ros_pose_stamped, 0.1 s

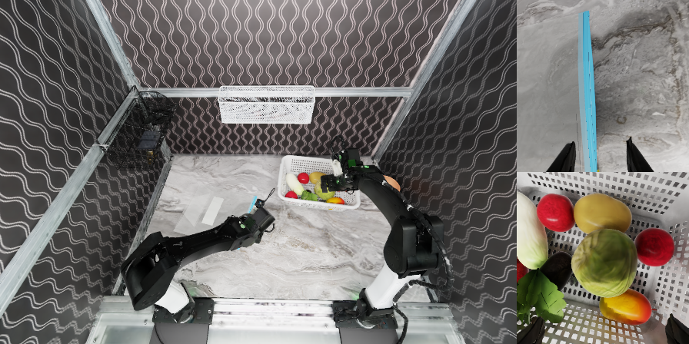R 439 -254 156, 48 5 -88, 11 -99 0, 93. L 279 88 97, 58 1 -81, -29 -93 -22, 40. Camera -97 38 884, 64 2 -77, 2 -100 -1
right_pose: {position: {x: 0.4390, y: -0.2536, z: 0.1556}, orientation: {x: -0.967, y: -0.052, z: -0.248, w: 0.011}}
right_gripper: {position: 0.0934}
left_pose: {position: {x: 0.2789, y: 0.0876, z: 0.0965}, orientation: {x: -0.936, y: 0.175, z: -0.300, w: 0.059}}
left_gripper: {position: 0.0402}

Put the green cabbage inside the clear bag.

right_pose: {position: {x: 0.4387, y: -0.2505, z: 0.1576}, orientation: {x: -0.967, y: -0.056, z: -0.248, w: 0.013}}
left_pose: {position: {x: 0.2799, y: 0.0959, z: 0.0993}, orientation: {x: -0.936, y: 0.163, z: -0.300, w: 0.082}}
left_gripper: {position: 0.0395}
